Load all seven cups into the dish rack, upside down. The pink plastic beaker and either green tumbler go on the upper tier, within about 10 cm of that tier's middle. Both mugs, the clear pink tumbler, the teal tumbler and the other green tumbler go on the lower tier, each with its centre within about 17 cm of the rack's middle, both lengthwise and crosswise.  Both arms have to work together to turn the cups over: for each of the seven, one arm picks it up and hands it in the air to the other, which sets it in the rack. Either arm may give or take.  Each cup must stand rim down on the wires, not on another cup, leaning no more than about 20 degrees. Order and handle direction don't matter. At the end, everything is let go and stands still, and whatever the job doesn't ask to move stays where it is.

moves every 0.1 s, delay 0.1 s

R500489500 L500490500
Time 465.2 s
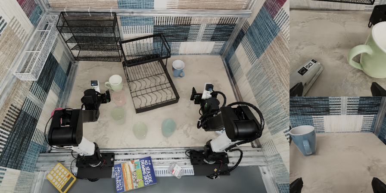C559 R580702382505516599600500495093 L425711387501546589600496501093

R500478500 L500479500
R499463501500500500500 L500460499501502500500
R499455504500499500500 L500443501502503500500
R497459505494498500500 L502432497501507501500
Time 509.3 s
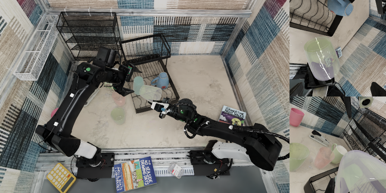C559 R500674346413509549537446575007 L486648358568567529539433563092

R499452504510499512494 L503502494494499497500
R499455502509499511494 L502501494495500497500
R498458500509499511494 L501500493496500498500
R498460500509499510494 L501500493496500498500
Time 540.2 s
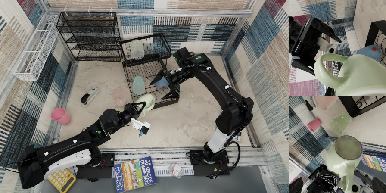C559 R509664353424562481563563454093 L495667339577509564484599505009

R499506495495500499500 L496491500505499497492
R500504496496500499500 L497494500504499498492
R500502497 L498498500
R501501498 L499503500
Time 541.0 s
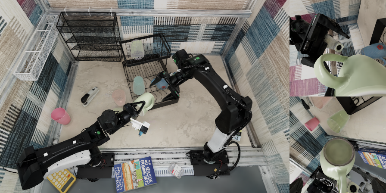C559 R509666352424562478563560451093 L494664339576505565486599510009

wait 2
R491510499497501505500
R481521497494502509500
R472525495495502509500
R465515497500502510500
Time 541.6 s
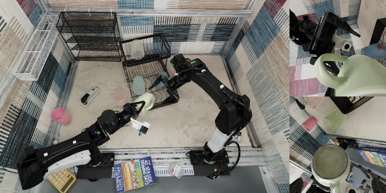C559 R507673350424559473562556445093 L494664339576505565486599510009

R465500502505502510500
R468497499506501509500 L501495499
R478494501505502506500 L500495499
R486493503505503505500 L500495500
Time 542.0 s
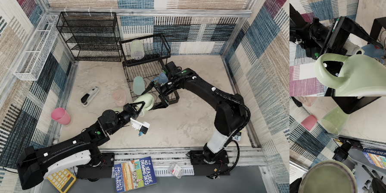C559 R497680347421554472559558444093 L494666339576506565485598508009

R492490505505503504500 L500495500
R495489506506502504500 L500497500
R497488505506502503460 L500498500
R498488505506501503460 L500498500
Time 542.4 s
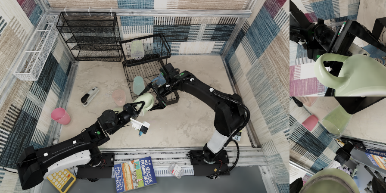C559 R495681348419553473557559443084 L494665339576505565486599509009

R499490503505501502460 L499497501
R500491502504501502460 L499497501
R500491502504501501460 L499496501
R500492502504501501460 L499497501
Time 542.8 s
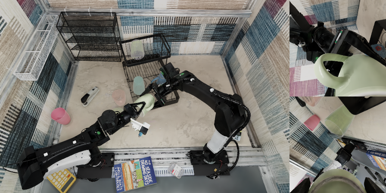C559 R495680348419553475557560444073 L494665338577505563486598510009

R499493502503500502490 L499499502500499499528
R499495502 L499500502499498499528
R499496502 L499502502498499500522
R499496501 L501513501496500504500
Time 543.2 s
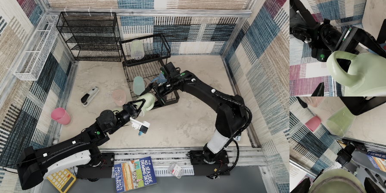C559 R495679348419553477556561445073 L494661338577500564490599513035

R499496500 L501514500496500504500
R499497500 L501514500497500504500
R502497503 L492512488497500504500
R506498507 L483510476497500504500
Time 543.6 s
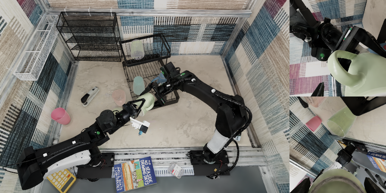C559 R494679349419553477556562445073 L494661339576500565490599512036

R507498509 L481509473497501504500
R510500514506501499490 L482513484492498505500
R513503521514502496490 L487518497486495508500
R512504521519503495490 L492523509479493510500
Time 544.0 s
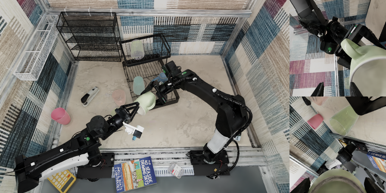C559 R497678351418553479556565449073 L486656332575499566493599510036

R510500518523503495490 L495524515475491511500
R508495515526503495490 L496528518472491511500
R507494514527503495490 L495534518471490511500
R505495515528504495490 L492538512471489511500
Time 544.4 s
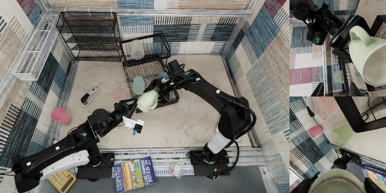C559 R500678355421560491558571460073 L485656337569515571488599491036

R503497515527504494490 L489538506471489510500
R503498516527505493490 L486537502471489510500
R503495519528505493490 L482537500472488510500
R503493520529506493490 L480539496472487510500
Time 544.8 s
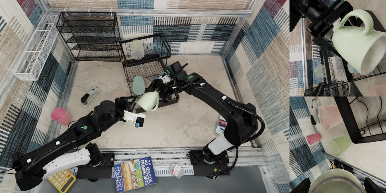C559 R502678356426566509563574478073 L483660340558538572485592463036

R503491522529506493490 L478541493472487510500
R503491523529507492490 L477541492472486510500
R504489525529508492490 L475540491472485510500
R505489527529508491490 L475537489473485509500
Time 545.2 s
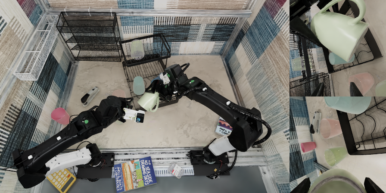C559 R503677358432569526570571493073 L478667340545558567486579441036

R506488528529508490490 L475536488473484509500
R506487530529509489490 L475536487473484509500
R507487531529509489490 L475535486473484509500
R508487532528509488490 L475534485473484508500
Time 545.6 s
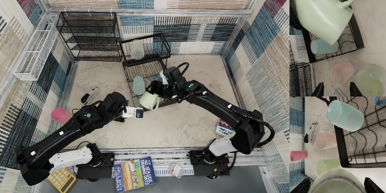C559 R504677362441570540577563504073 L473672340533572561493566426036

R509486534528509487490 L476533484473484507500
R510486535528508485490 L479531484472484507500
R509487536527508484490 L481530483472485506500
R509491538525507483490 L483529483472485506500
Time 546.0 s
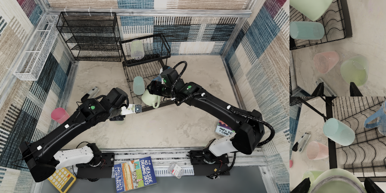C559 R507676368453567557587547515073 L467678340518586548507547412036

R508496539524507481490 L483528481472485505500
R505502541522505480490 L485527481472485505500
R503504542521504479490 L486526481472484505500
R498510542518502479490 L488526481472485505500
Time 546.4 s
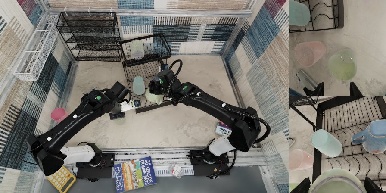C559 R510680374465567566594529520073 L464683339510594534520531407036

R495513541516501481490 L489525481474486504500
R494508536514501485490 L490521480477489503500
R495505530513502491490 L492521480481492503500
R496501526512503495490 L494520481483494503500
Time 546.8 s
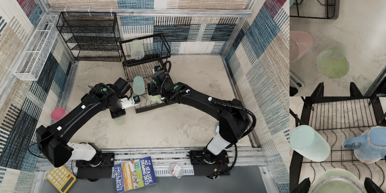C559 R509690380476570568596508527073 L462688339504598518533516407036

R496499524511504498490 L494521483484496503500
R497503521509505499490 L494521483485496503500
R499507519507505498490 L493520483486497503500
R501508517507505498490 L494519482487498503500
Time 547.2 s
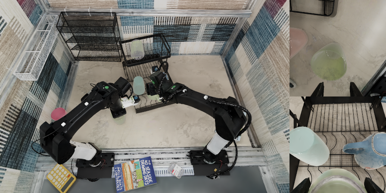C559 R507692383476568570596504529073 L462690339504599513539510408036

R502508516506505498490 L493520482487498503500
R502508515506506498490 L493521482487499504500
R502508516506506498490 L493521482487499504500
R503508516506506498490 L493520483487499504500
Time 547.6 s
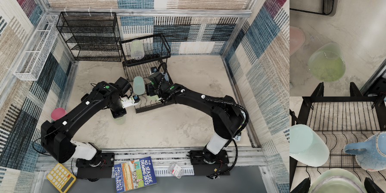C559 R506694383476568569595503530073 L462692339504599510541508409036

R504506515506506498490 L493518483488499503500
R504503514506506499490 L493516482488500503500
R504501514506506499490 L493515482489500503500
R504500514506506499490 L493515482489501504500
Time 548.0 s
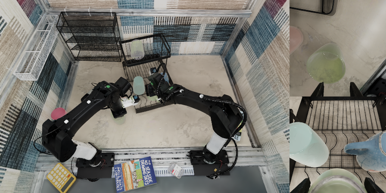C559 R506696384476568569595503530073 L462693339504600509542506410036

R505501513506506499490 L493515482489501504500
R505501513506506499490 L494512484490501504500
R505501512505506499490 L495507488493501502500
R504500509504505499490 L497502493497501501500
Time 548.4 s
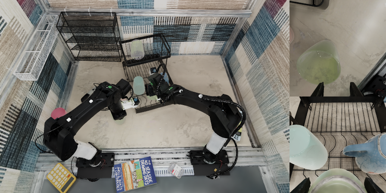C559 R506697386478566572596501528073 L461696336502600501542500409036

R503498506503503500490 L498501496
R502496503 L499499498
R501497501
hold
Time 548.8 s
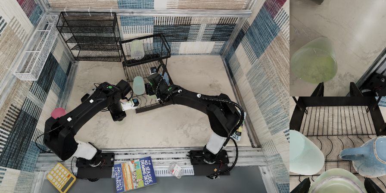C559 R507696387480564574597500526073 L460697335501600499542499409036

hold
hold
hold
hold
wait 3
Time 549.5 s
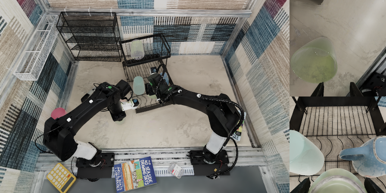C559 R507696387481564574597500525073 L460696335501600500542499409036

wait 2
R500505504499500499490 L499512501
R500511508 L499523502
R499516509498500498490 L499531503
R498519508 L502529506
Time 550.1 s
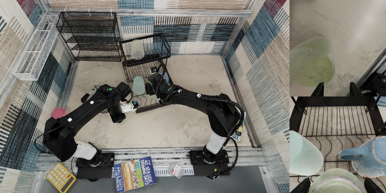C559 R508697388482564574597500524073 L459702333499600497541498409036

R495519506 L504524509503499499500
R494514505 L504520510503499499500
R494510504 L504517509
R495510503 L503516508
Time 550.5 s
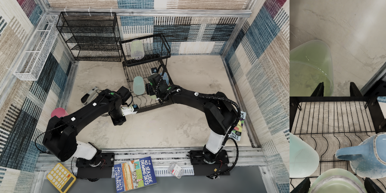C559 R508700389483566574597499524073 L459708333501600499541499409036

R496512502 L502515507
R496512502 L501512506
R496512502 L501511505
R496512502 L500512504
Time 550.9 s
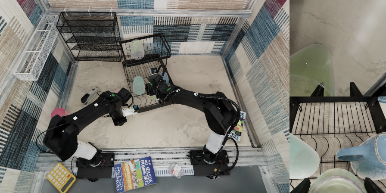C559 R508701389483565574597499524073 L460711334501600500541499409036

R496512502 L500512504
R496512502 L500511503
R496511502 L500509504
R496510501 L500507504
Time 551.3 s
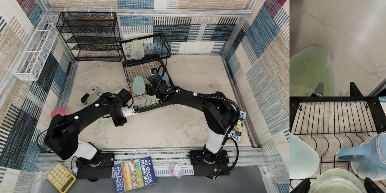C559 R508702389482565574597499524073 L460713334501600500541500409036

R497510501 L500506503
R497510501 L499505503
R498509501 L499505502
R498505501 L499505502
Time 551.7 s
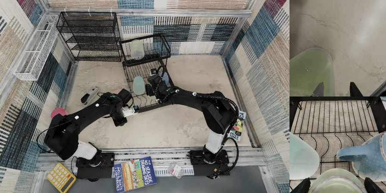C559 R507704390482566573597499525073 L460714335502600501541500409036

L499504502
L499502501
hold
hold
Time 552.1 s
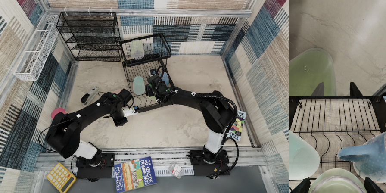C559 R507704390482566573597499525073 L460715335500600500542500409036

hold
R500500500500500500519 L500500500500500500464
R500500500500500500519 L500500500500500500464
R500500500500500500517 L500500500500500500484
R502503498 L500500500499500500495
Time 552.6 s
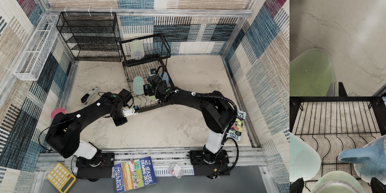C559 R507703390481564574597500525090 L460715335500600500542500409006

R502504497 L500500500500500500495
R503505497498500498500 L500500500500500499495
R504494491497500499500 L501489500
R506484485497499501500 L501478500
R508469479495498508500 L503459501504500494495
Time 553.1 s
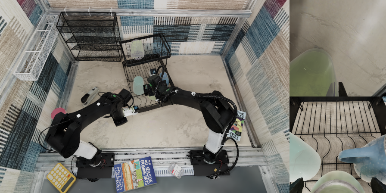C559 R507704390482565574597499525091 L459714335500600499542499409006

R508453475495497517500 L506443503508500489495
R508453474493496523500 L510440503513500483495
R509465475491496524500 L512445501515501480495
R508481476488494523500 L515458500515501479495
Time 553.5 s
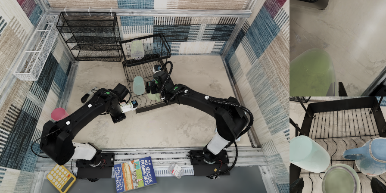C559 R509689385469562572595515528091 L461701336510599508544503410006

R505490475486493523500 L519465502515502479495
R503490474486492524500 L524470506516502477495
R502485474488491526500 L528474508517502476495
R502481474489491527500 L532474510518501475495
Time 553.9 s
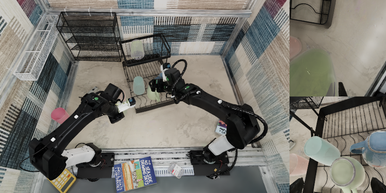C559 R512684380453560565588538529091 L464692336528594520544507410006

R501478474490490528500 L535471512519501474495
R499476474491489528500 L539468514520501473495
R499475474491489529500 L541466515521501472495
R499474473491488528500 L542464516522501472495
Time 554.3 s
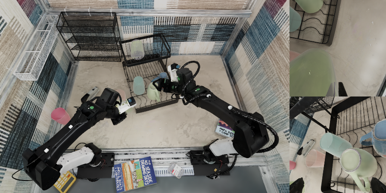C559 R515679375436552557574561528091 L471689336544584532546510412006

R500474472491488528500 L542461516522500471495
R501472471491487528500 L541457516523500470495
R503472469490486528500 L540454516524500469495
R504471469490485527500 L537450517525499469495
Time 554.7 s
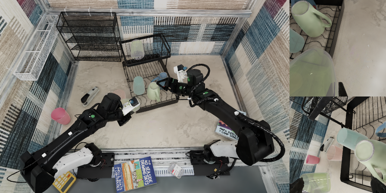C559 R518673370421538548554580526091 L480687338560568542548512413006

R504471468490485526500 L535447517525499469495
R504472468489484525500 L533444516526498468495
R504473467488483525500 L531441515526498468495
R504474470487483524500 L529438513527498467495
